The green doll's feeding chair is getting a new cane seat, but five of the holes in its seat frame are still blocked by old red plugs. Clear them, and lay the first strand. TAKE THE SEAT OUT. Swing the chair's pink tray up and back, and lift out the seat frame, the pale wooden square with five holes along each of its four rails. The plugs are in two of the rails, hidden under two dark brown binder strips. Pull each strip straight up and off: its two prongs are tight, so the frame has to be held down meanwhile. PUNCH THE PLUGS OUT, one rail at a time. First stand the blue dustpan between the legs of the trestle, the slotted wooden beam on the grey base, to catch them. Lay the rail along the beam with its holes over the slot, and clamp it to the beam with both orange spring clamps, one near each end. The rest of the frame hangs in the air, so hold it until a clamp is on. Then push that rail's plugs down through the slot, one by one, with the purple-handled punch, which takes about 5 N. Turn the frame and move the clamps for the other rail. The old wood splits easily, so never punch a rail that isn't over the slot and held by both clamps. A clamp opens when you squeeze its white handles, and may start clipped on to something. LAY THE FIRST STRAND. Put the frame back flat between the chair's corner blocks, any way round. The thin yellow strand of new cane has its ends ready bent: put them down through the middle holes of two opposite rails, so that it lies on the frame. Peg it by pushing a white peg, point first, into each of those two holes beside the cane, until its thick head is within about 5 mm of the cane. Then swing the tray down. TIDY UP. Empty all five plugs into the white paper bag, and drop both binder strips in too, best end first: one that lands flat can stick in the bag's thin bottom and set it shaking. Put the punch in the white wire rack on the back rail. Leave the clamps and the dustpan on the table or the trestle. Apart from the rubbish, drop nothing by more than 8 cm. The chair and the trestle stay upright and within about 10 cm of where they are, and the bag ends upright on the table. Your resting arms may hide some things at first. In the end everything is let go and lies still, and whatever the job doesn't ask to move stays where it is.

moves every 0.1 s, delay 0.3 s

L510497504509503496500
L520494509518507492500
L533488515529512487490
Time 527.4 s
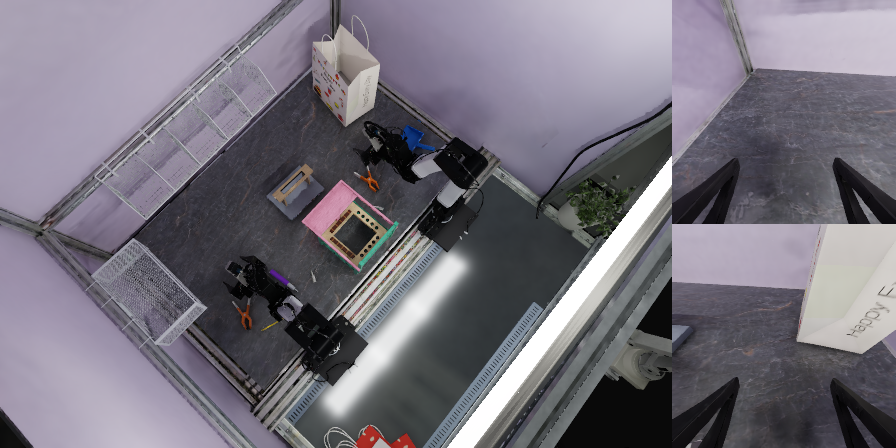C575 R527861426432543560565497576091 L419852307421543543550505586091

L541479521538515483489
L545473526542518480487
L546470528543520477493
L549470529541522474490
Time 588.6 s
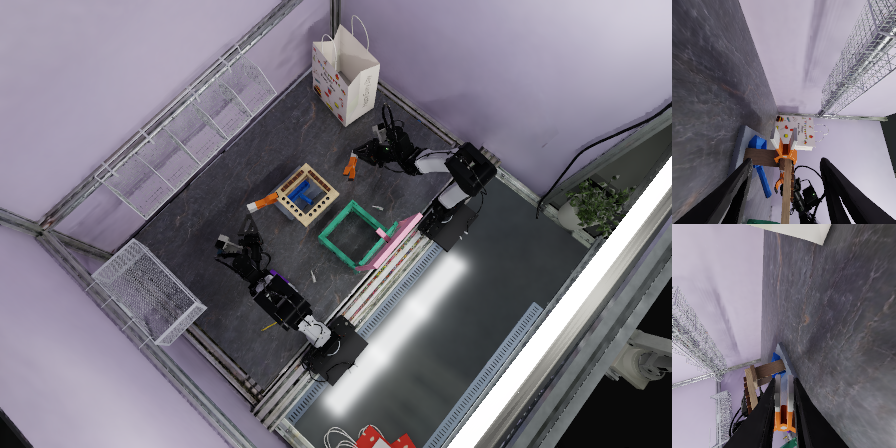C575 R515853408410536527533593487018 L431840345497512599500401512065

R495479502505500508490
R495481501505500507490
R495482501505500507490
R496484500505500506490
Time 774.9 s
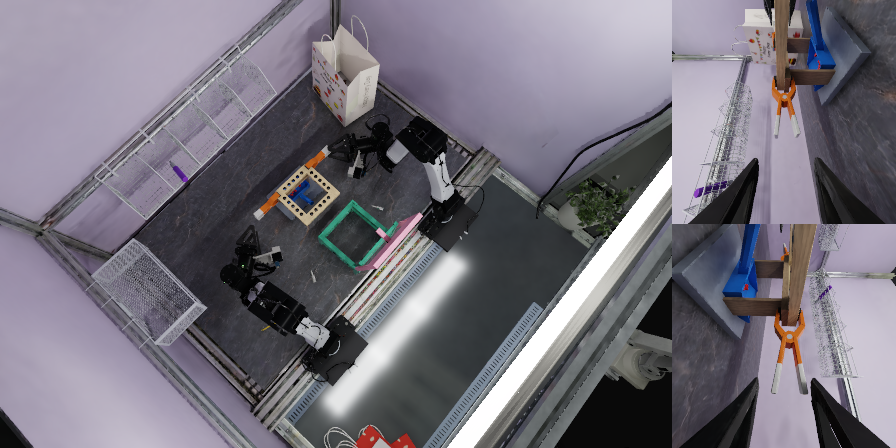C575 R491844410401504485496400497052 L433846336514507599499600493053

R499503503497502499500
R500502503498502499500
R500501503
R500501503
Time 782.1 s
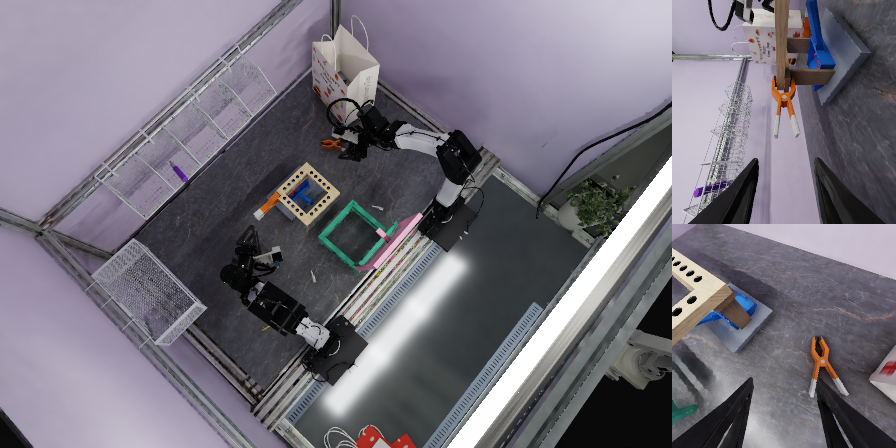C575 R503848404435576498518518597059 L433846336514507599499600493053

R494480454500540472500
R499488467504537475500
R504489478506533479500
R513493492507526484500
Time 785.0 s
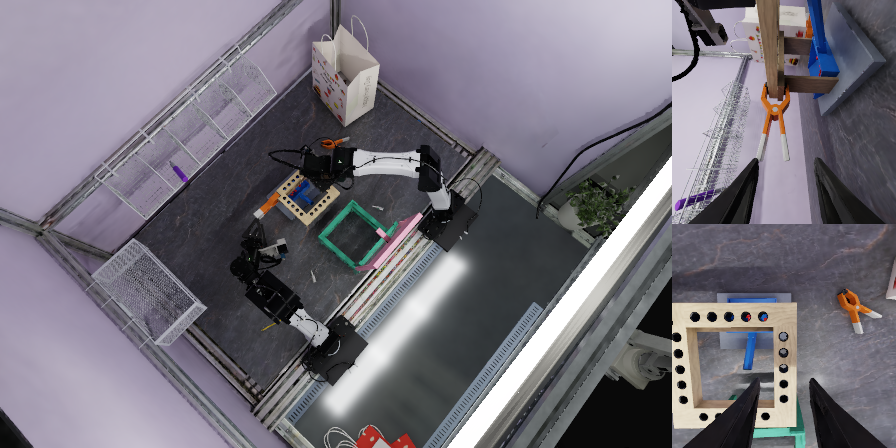C575 R492841379474594523571503570049 L437851344512502599503600497053

R499518502 L501488516504501503500
R498518503 L503488516504501503500
R499517502 L505489516504502502500
R499515502 L506489513503503502500
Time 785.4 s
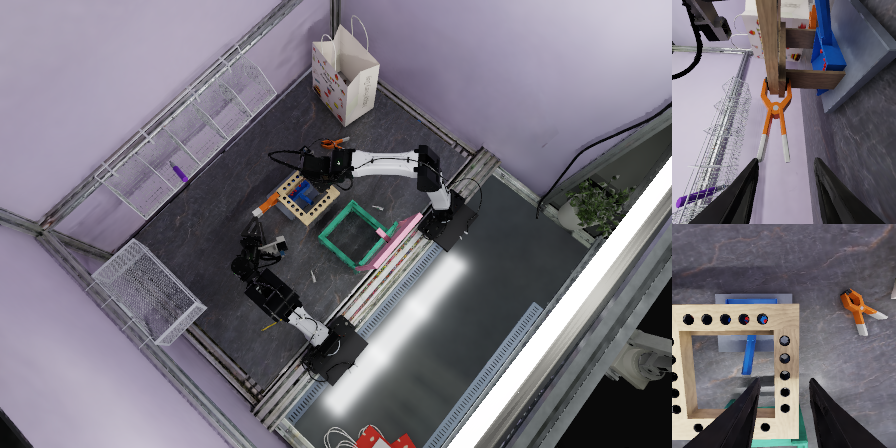C575 R491844379473594523571503570049 L435851345509501600503600498053

R500512502 L508489511503503502500
R500510501 L509490510503504502500
R501510501498498498500 L509490509503504502500
R502510501498499498500 L509490509503505503500
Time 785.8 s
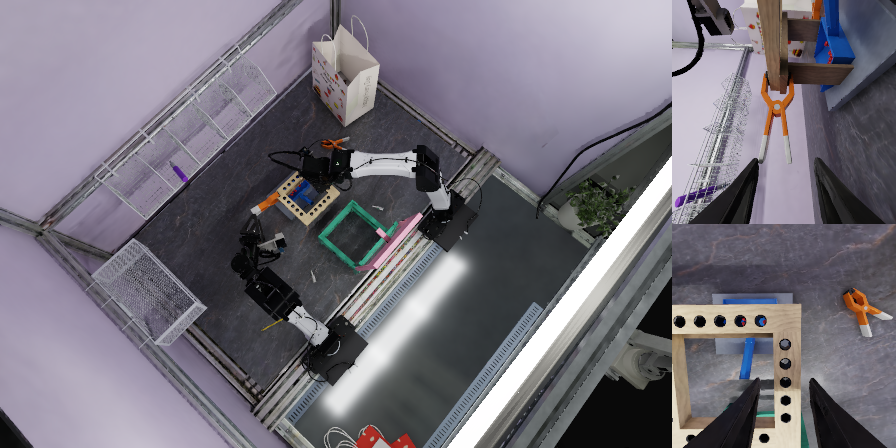C575 R491846380473594523571503570049 L434850347507501600503600499053

R502509501498499498492 L509490509503505503500
R501506501499499499492 L509490508503504503500
L505493504502502502500
L495497496
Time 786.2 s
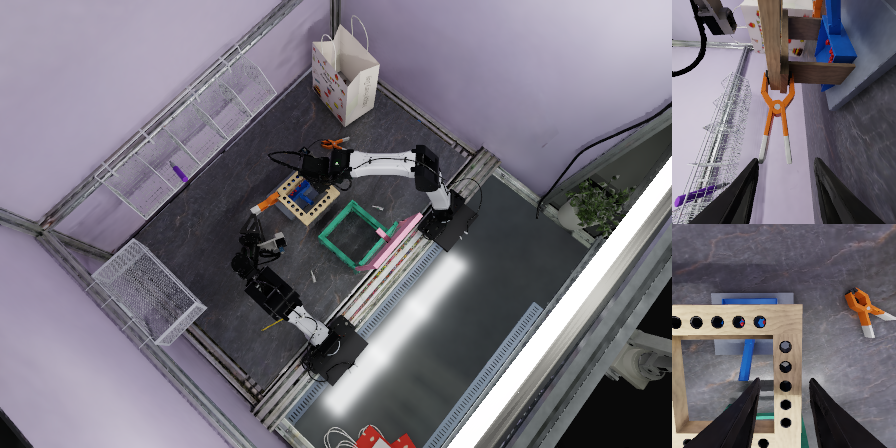C575 R491848380474594522571503570045 L435850349509500600502600500053

L490498494
L491499495
R501499500500500500494 L495499497
R501499500500500500494 L498499499
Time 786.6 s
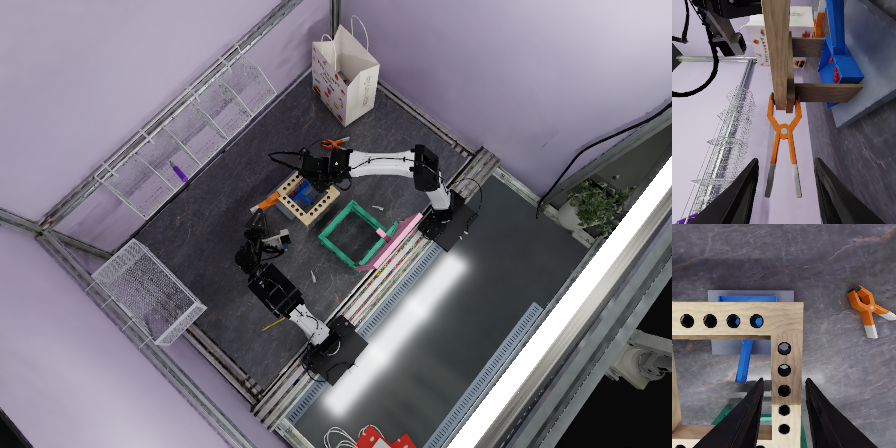C575 R491848380474594521570504571041 L438848351513499599501600501053

hold
hold
hold
hold
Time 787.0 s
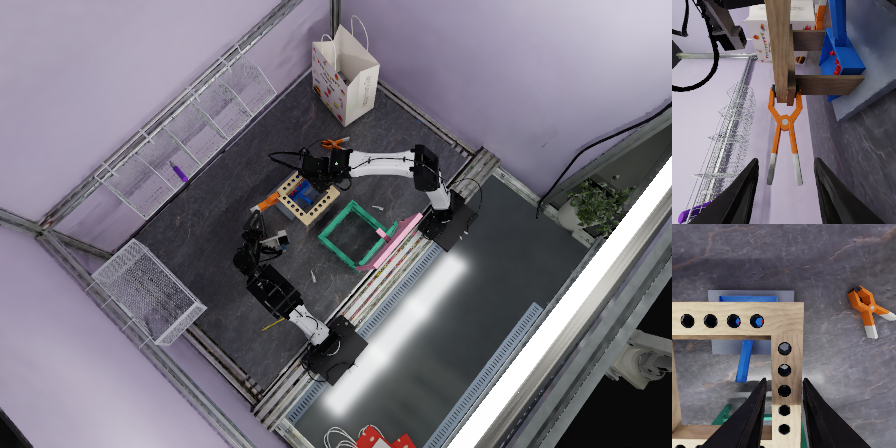C575 R491848380474594521570504571036 L437848350512498599501600501053

R501499500500500500465
R500499500500500500465
R499499499500500501473
R499499499500500501473
R499499499500500501473
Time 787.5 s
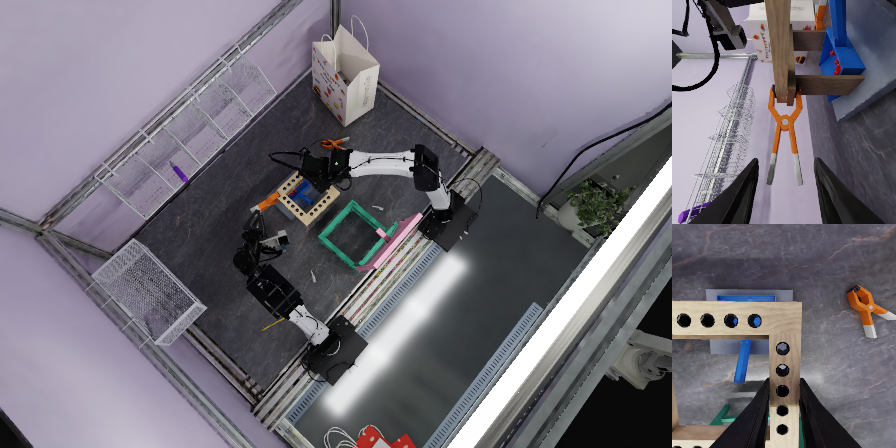C575 R491848380475594521570503571028 L437848350512498599501600501053

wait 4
L501499500500500500460
L501499500500500500460
L500499500500500500464
L500499500500500500482
L500498500500500500485
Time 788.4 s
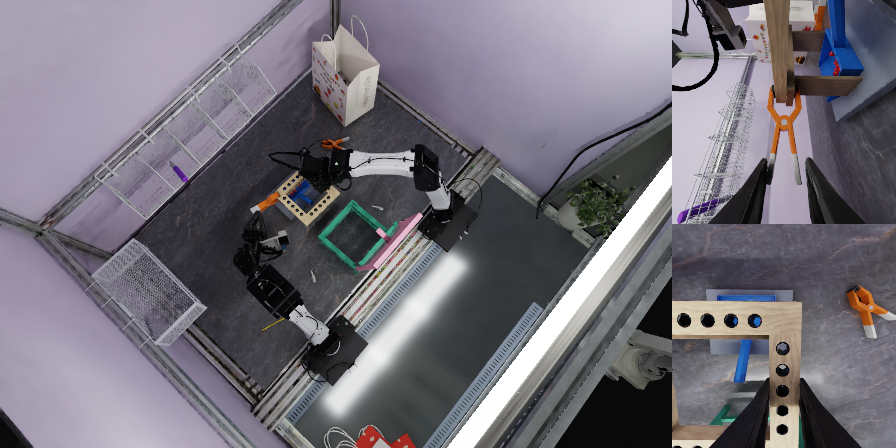C575 R491848380474594521570503571028 L437848350512499599501600501019

L500499500500500500485
L500499500500500500485
L493501493
L486501486
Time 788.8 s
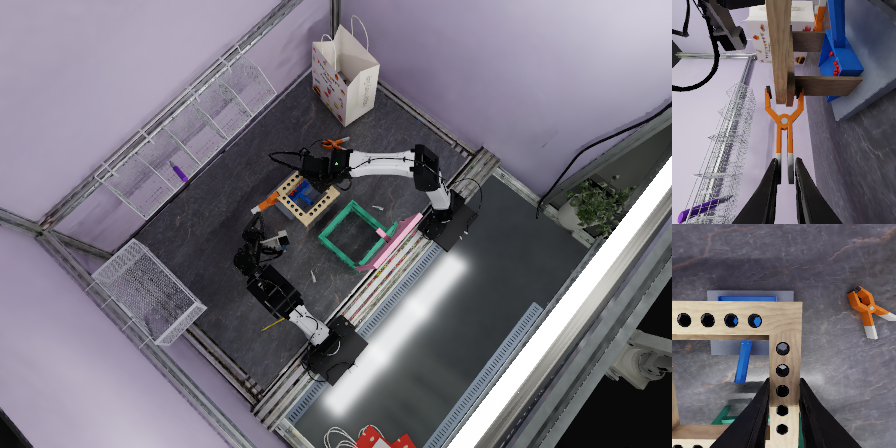C575 R491849380474594521570503571028 L437848350512499599501600501016

L481501480
L483501480
L490501485
L495501490500504500490
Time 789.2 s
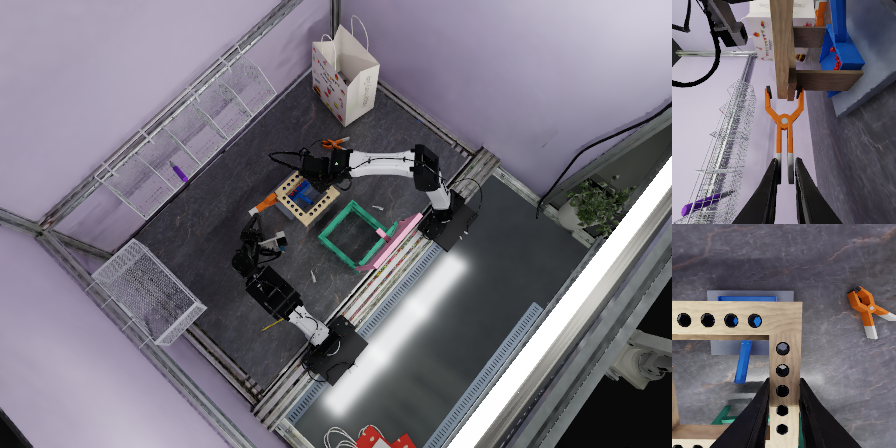C575 R491849380474594521570503571028 L433848347509499600501600501016

L496501492500504500490
L495501492500503500490
L494501493
L495501494
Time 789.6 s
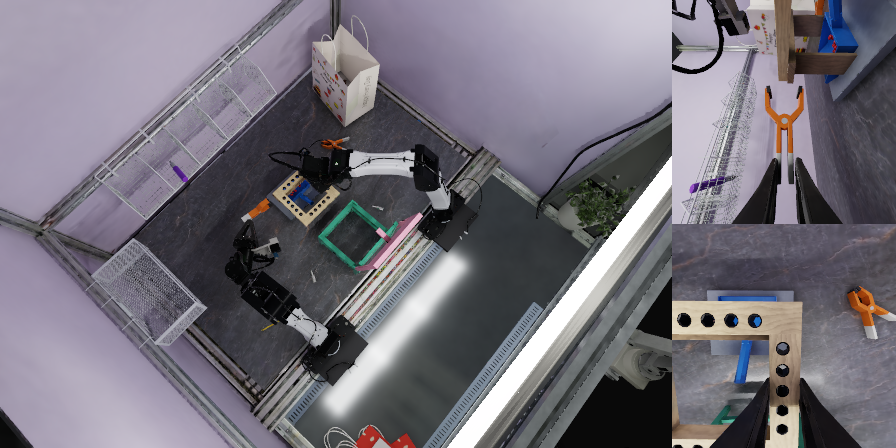C575 R491849380474594521570503571028 L430848343509498600501600501016

L495501494
L494501494
L494501496
L496501498
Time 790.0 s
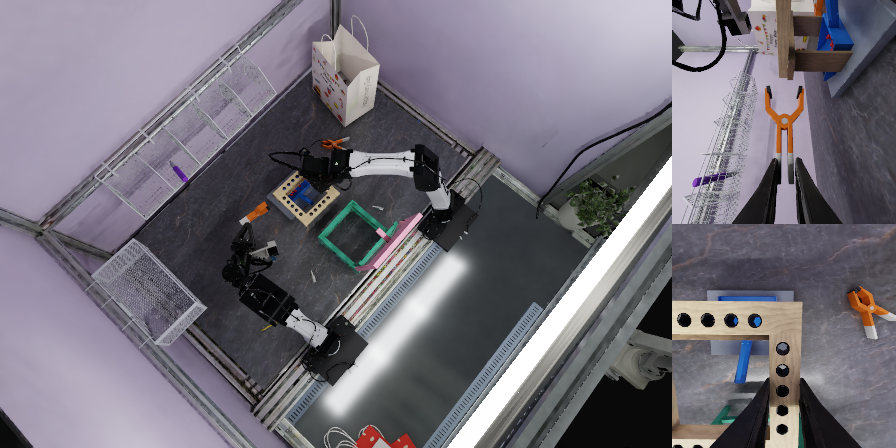C575 R491849380474594521570503571028 L428848340510498600501600501016

L498501500
L499502500
L498502500
L498502500
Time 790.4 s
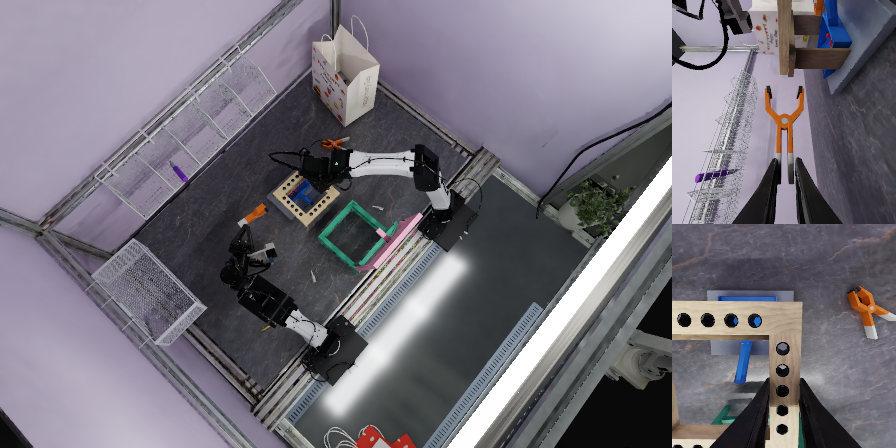C575 R491849380474594521570503571028 L427847339510498599501600502016

L498502500
L498504500
L499505500
L500505500
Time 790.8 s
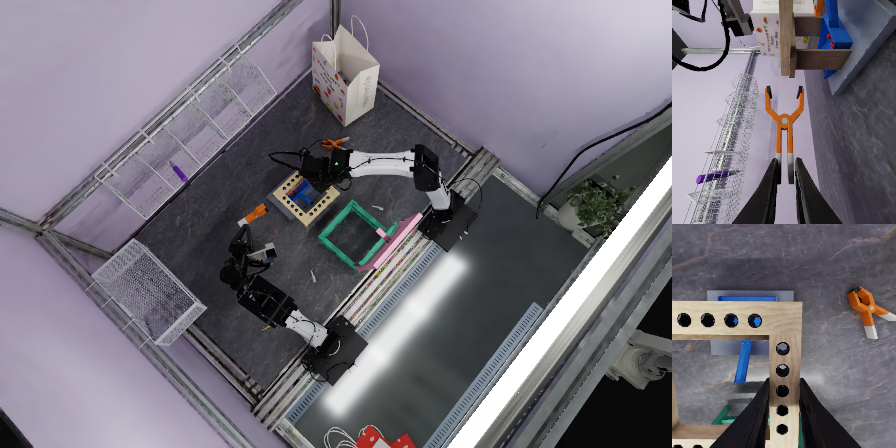C575 R491849380474594521570503571028 L427847339511498599500600502016

L500506500
L500505500
L500503500
hold
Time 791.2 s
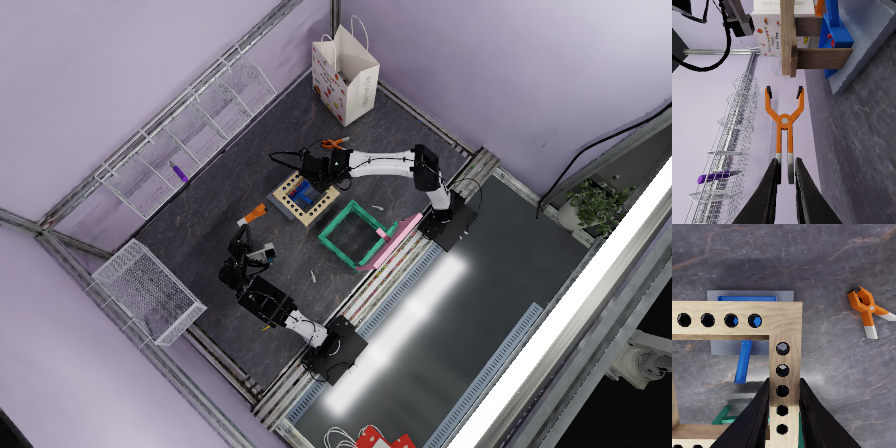C575 R491849380474594521570503571028 L427847339511498599500600502016

hold
hold
R500494500 L500502501497497491490
R500488500 L501504502493495482490
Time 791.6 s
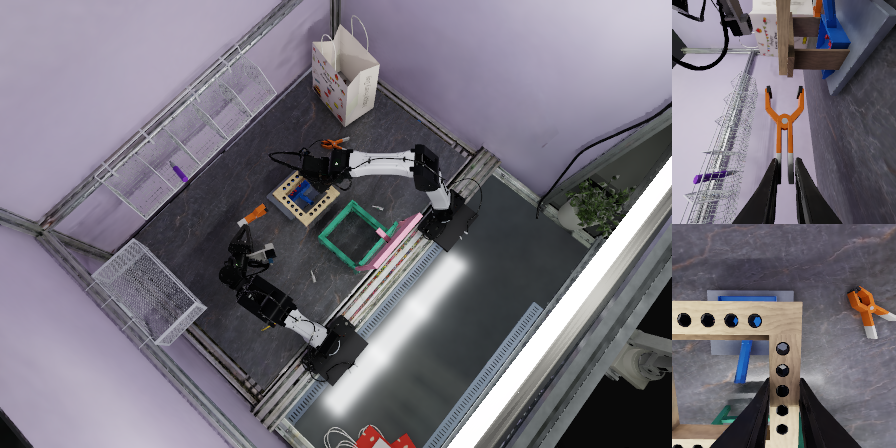C575 R491849380474594521570503571028 L427848339511498599501600502016

R500477499500499500490 L501506502489492470490
R498468499500497501490 L502505501486489463490
R501472492500484502490 L502501501485486460490
R507483483501472501490 L502502501483484458490
R514495478501460500490 L502507500482482456490
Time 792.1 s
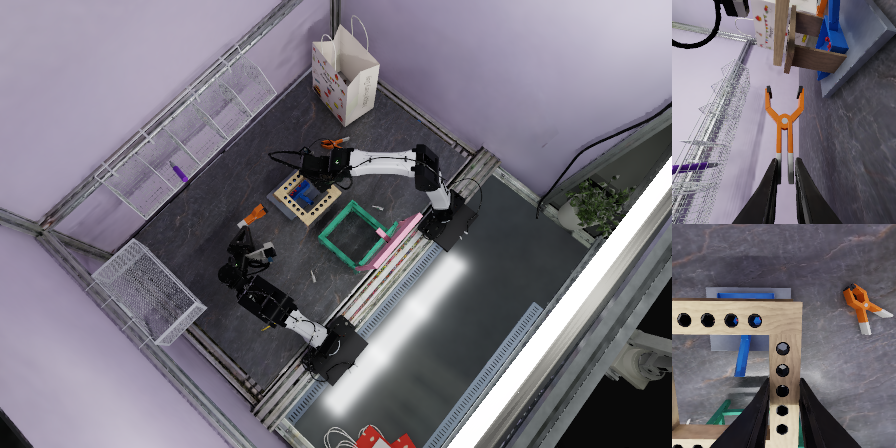C575 R492843380476595520570503571028 L426851338505506600525597493016

R514499477501455501490 L502512499480481455490
R508500475501451503490 L502515498479480455490
R504499474501449504490 L501514498478479457490
R503499473500448505490 L499509499478477459490
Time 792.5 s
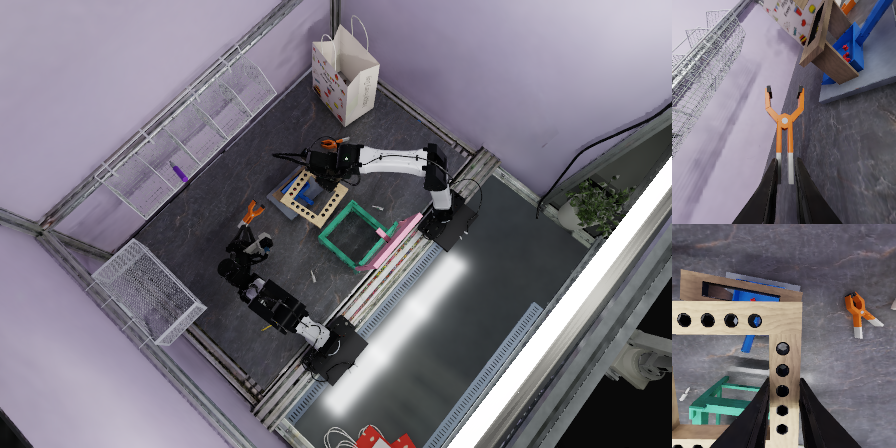C575 R499839376473596512548503588028 L428851339496523597562577484016

R504499472500447505490 L500506498478476461490
R506499470500447505490 L502507497477474463490
R507500469500446505490 L503508495476473464490
R510500469499447504490 L504512494477475469490
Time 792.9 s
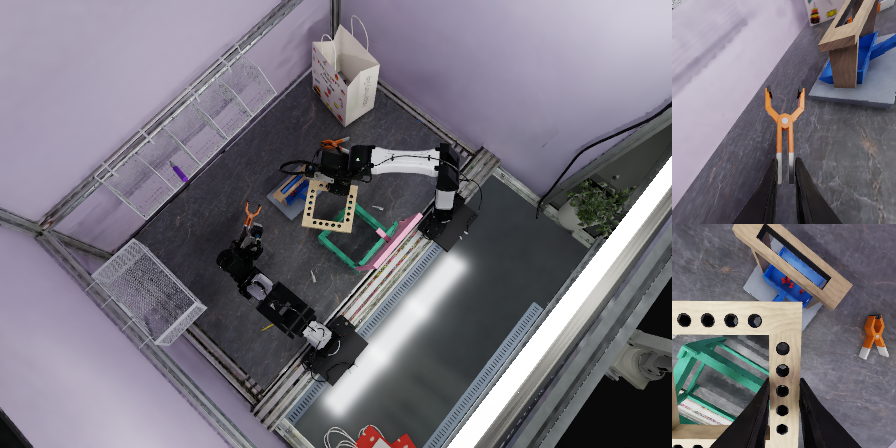C575 R502839370471596498504504600028 L429854339491547588590541487016

R513502470499447503490 L503515493479477474490
R514503472499453502490 L504520493485484483490
R513503474498459501490 L504525494490491489490
R510502478498468501490 L504525495494496494490
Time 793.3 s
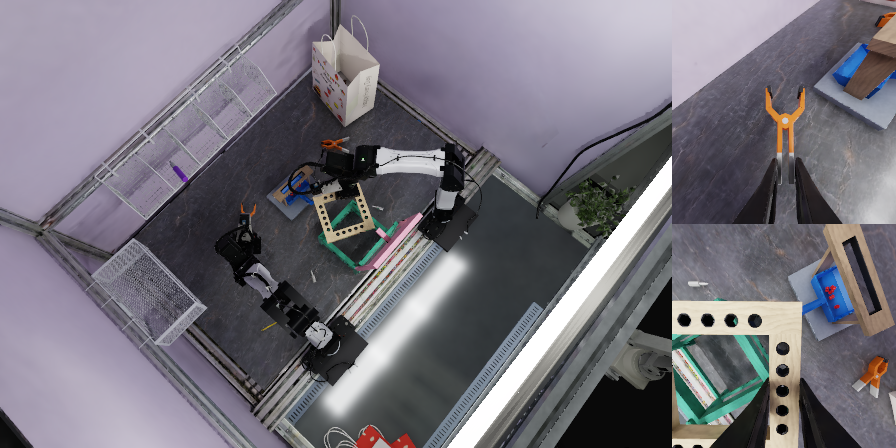C575 R504838364473595484458503591028 L429855340490568572599509505016

R508502482498476501490 L503519499497498498490
R503501486497484501490 L502514500
R500501489497490501490 L502513501
R499501491497493501490 L502509503501501503490
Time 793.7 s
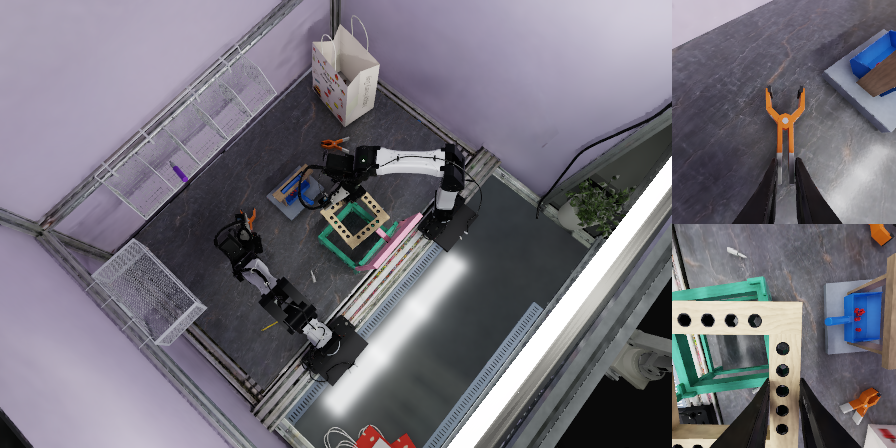C575 R507838360479595477432503574028 L429862339492576565599500513016

R498501491497494501490 L501504504502502503490
R498501492497495501490 L501500505502502503490
R498501493497496501490 L501499504502502503490
R498501495 L501500504502502503490
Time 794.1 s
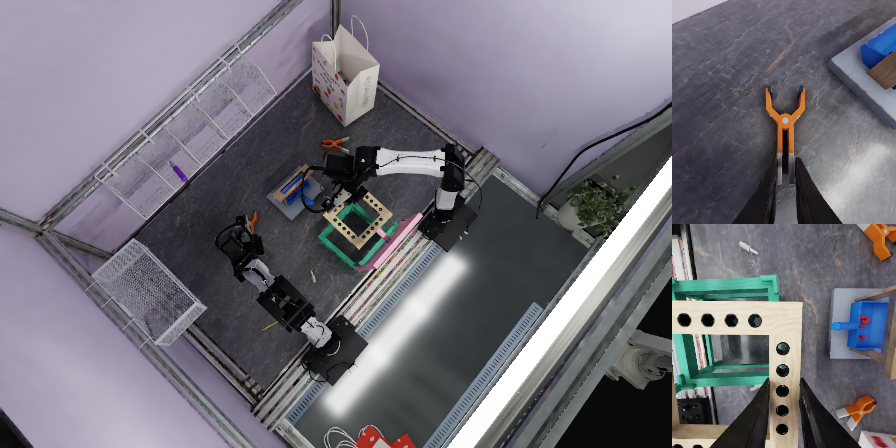C575 R507838359480595476428503569028 L429865338492577564599499514016

R498502497 L502499504502502503490
R499502499 L502499504501502503490
R499503500 L502500503
R499503501
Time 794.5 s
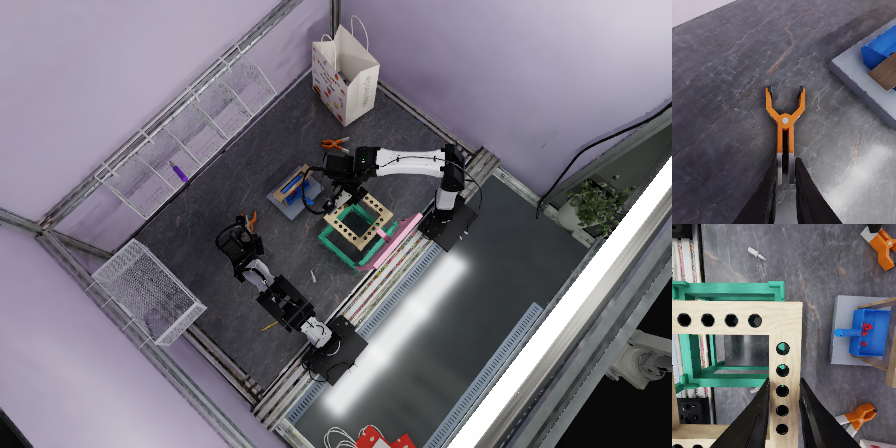C575 R507838358480594473426504567028 L429865339491576564599500514016

R499503501
R499503501
R500503501
R500503501
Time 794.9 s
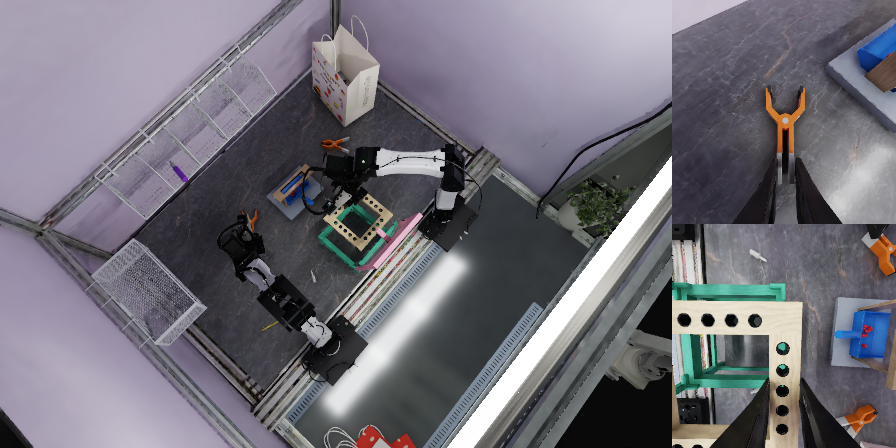C575 R507838357480594472425503566028 L430865339491575565599501513016

R500502501
hold
hold
hold
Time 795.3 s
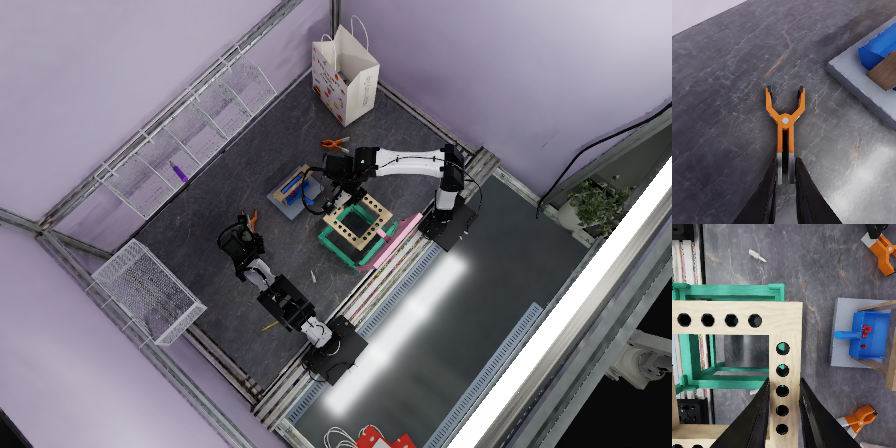C575 R506838357480594472425504566028 L430865339491575565599502512016

hold
R497506494 L500500499500500499514
R493513487 L500500499500500499513
R489519481 L500500499500500499538
R487522479500502499490 L501500500500500499528
R489518484501503499490 L501500500500500499540
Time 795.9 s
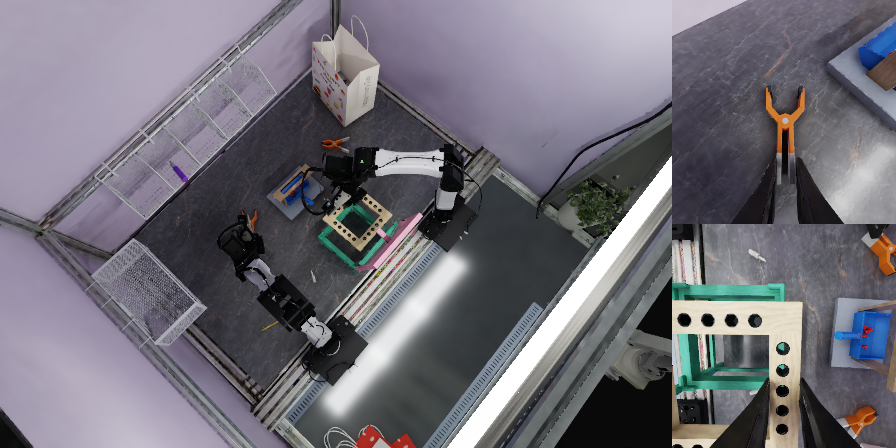C575 R506839356480594472425504566028 L430865339491575565599502512028

R492514490501504500490 L501500500500500499529
R497511494502503501490 L501500500500500499518
R501510496502503501490
R502509497502503501490 L501492495
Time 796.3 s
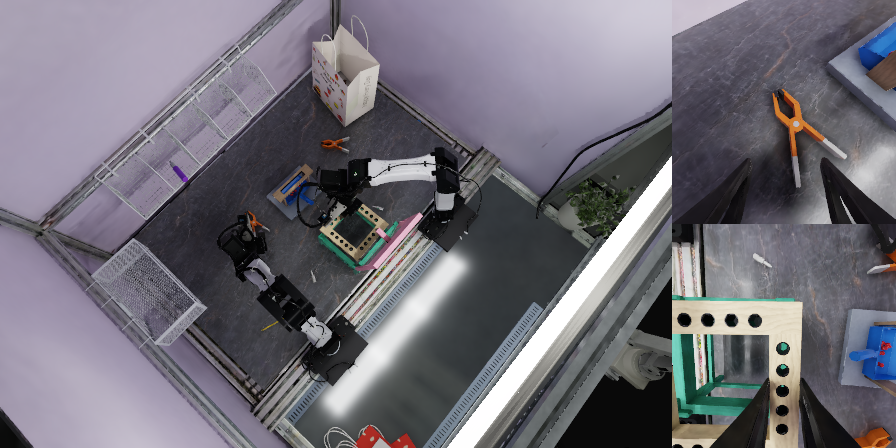C575 R503846349482594471424506565028 L430865339491575565599502512081

R502505498501502501490 L500487491
R501501499501502502490 L501482490
R500497500501502503490 L499477490
R500496500501502503490 L499474492502500502500
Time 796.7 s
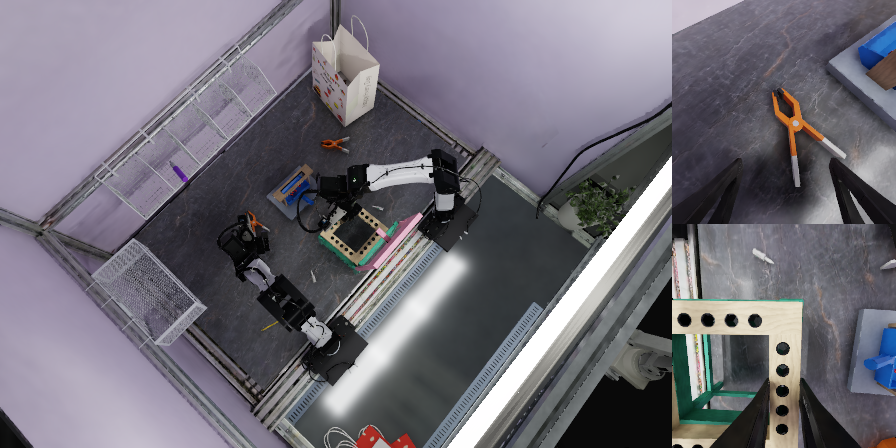C575 R504850347484594471425507566028 L430866339492576564599500512084

R499493500502502503490 L500475494502501502500
R499493501502502503490 L501479494502501502500
R499492502502502503490 L500481494
R499492502502501503490 L500481494
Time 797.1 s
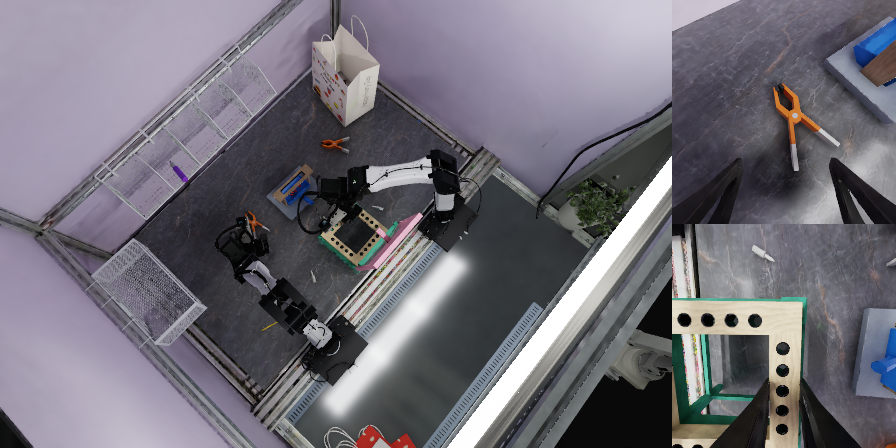C575 R504852347484594471425507566028 L430862336492577564599500513084

R500493502501501503490 L500481494
R500494501 L500482496
R501497500 L500485497
L500487498
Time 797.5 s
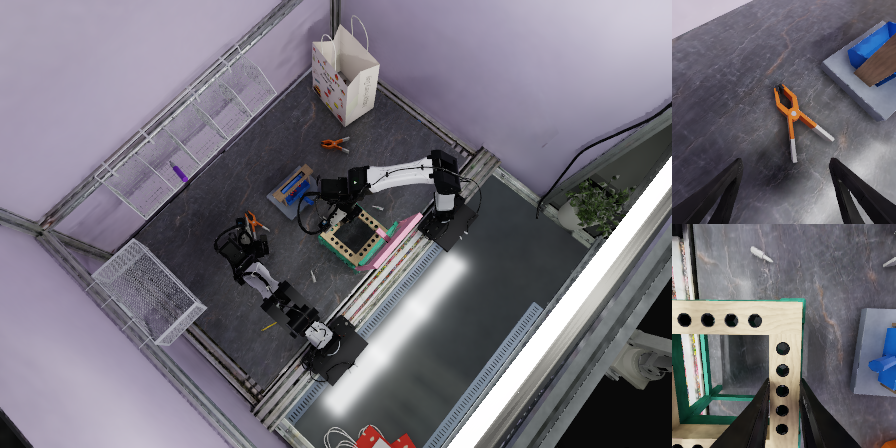C575 R504850347482594473426505567028 L430860335492577564599500512084

L499487499
L499487499
L499487499502500502500
L499488500502500502500
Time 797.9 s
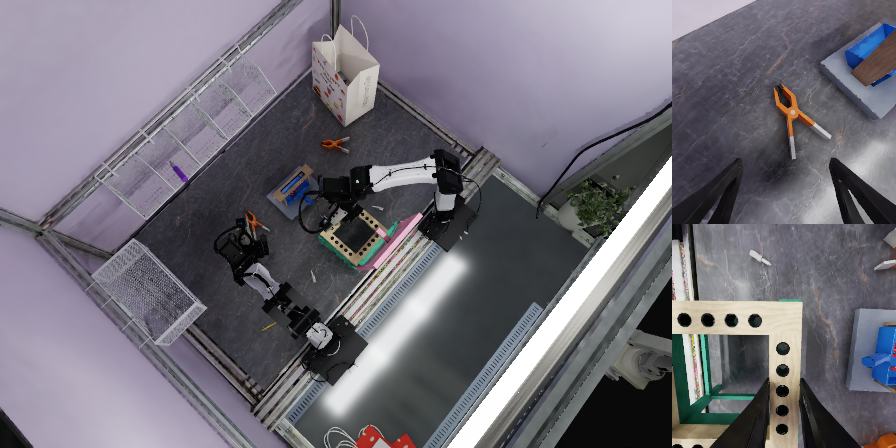C575 R504849347480594473426504567028 L431859334492577564599500512084

L499492500
L500498500
hold
hold
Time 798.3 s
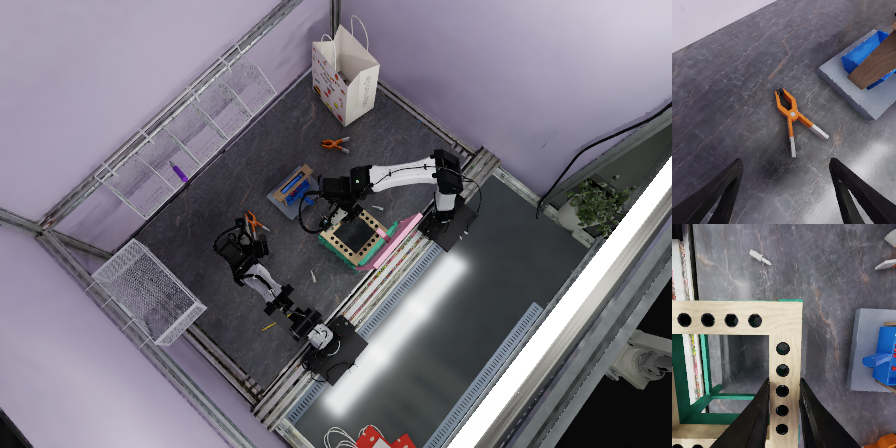C575 R504850347481594473426504567028 L430856334491575565599501512084

R501503499
R502505498
R502506497
R501504497
R499502498
R499502499
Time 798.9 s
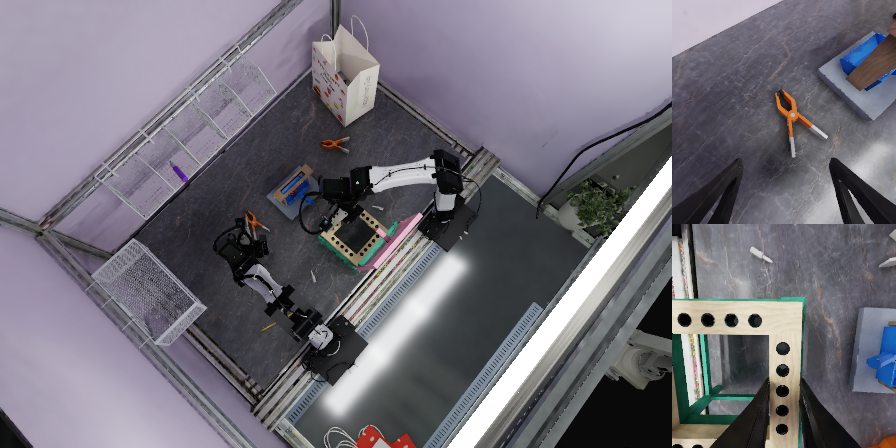C575 R505852347482595473426505567028 L430856334491575565599501512084

hold
R500502499
R500502499
R500502499
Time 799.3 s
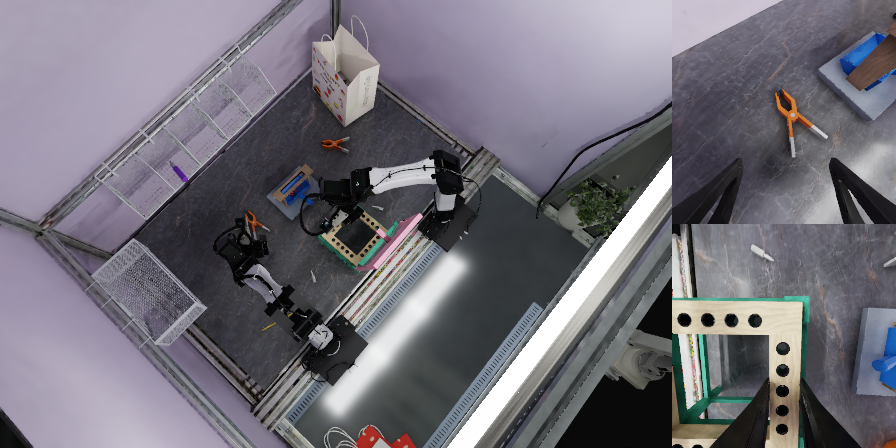C575 R505852347481594473426504567028 L430856334491575565599501512084

R500503499500500499514
R500503499500500499509
R500503499500500499507
R500503500
R500502501
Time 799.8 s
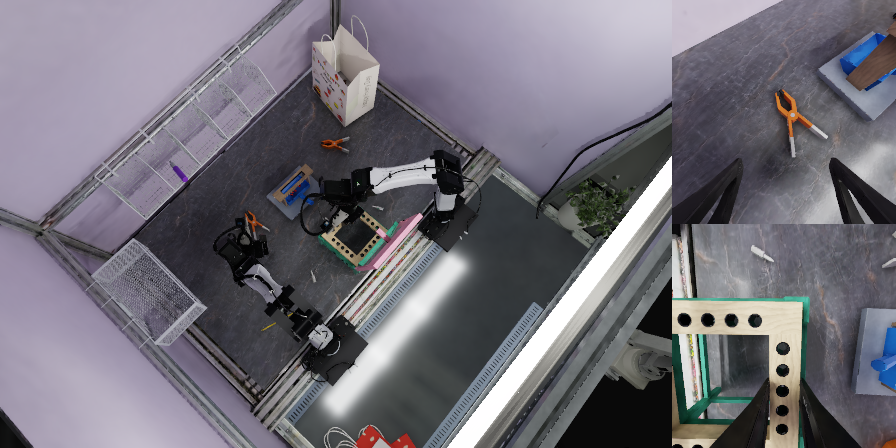C575 R505852346481594473426504567038 L430856334491575565599501512084

R500502501
R500502501
R500502501
R500502501
R500502501
R500502501
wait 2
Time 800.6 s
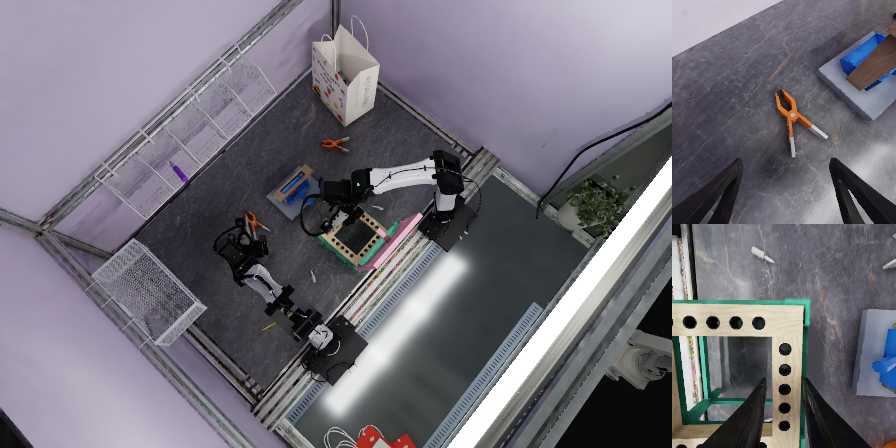C575 R505852346481594473426504567036 L430856334491575565599501512084

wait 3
R499498500
R499498500
hold
R499499500
hold
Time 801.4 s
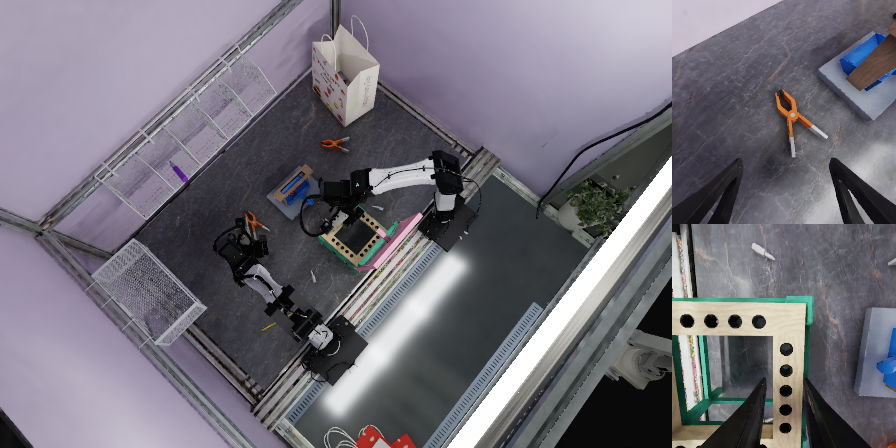C575 R505853346482594473426505567036 L430856334491575565599501512084

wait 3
R499501500
hold
hold
R499501500500500501464
R499501500500500501464
R501501499500500500473
R502501500500500499473
R502501500500500500473
R503501500
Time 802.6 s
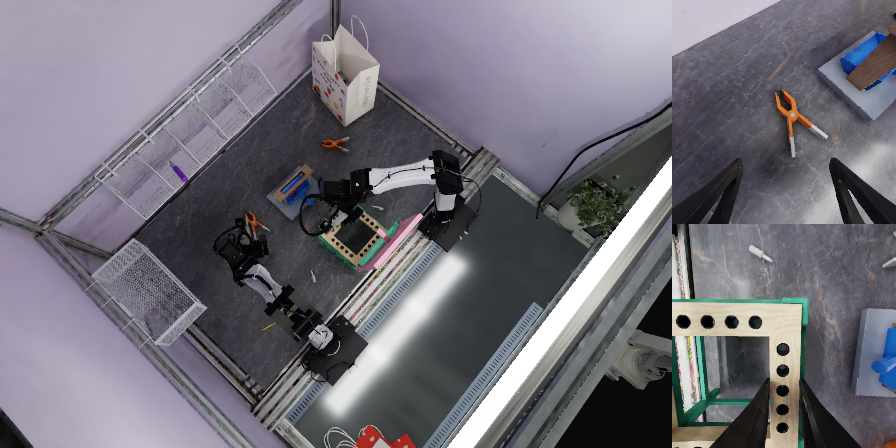C575 R504853347481594473426504567028 L430856334491575565599501512084

R504501499
R505500499
R506500499
R506500499
R506500499
R506500500
R506500499
R506500499500500498514
R505500499500500498508
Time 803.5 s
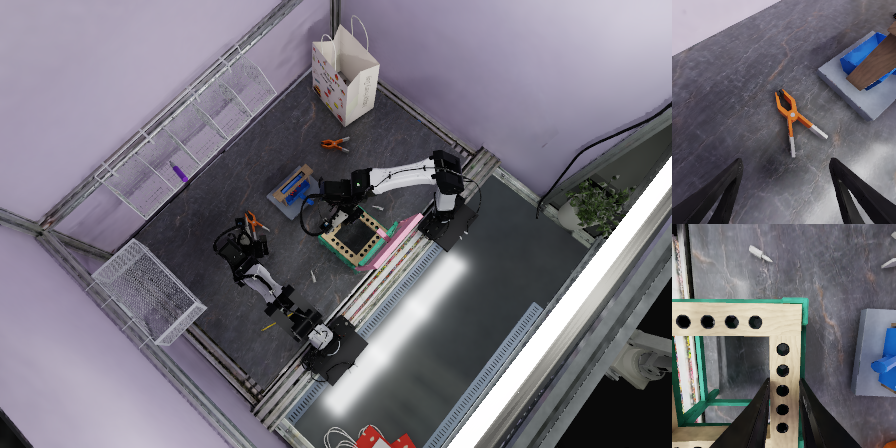C575 R504852347479594473426503567028 L430856334491575565599501512084

R504500499500500498507
hold
hold
R498498500
